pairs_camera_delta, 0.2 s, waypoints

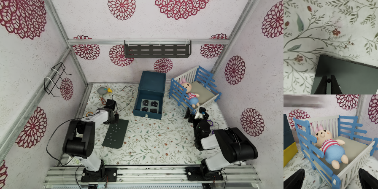R 368 105 874, 14 -74 66, 99 12 -8, 94. L -209 196 944, -2 37 93, 100 -5 4, 6. Camera 882, 0 -64 -77

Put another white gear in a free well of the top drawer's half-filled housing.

R: position x=+0 y=+0 z=+0 | L: position x=+11 y=-42 z=-26 rotation rx=+5.4 ry=+1.0 rz=-0.3 grip=-6
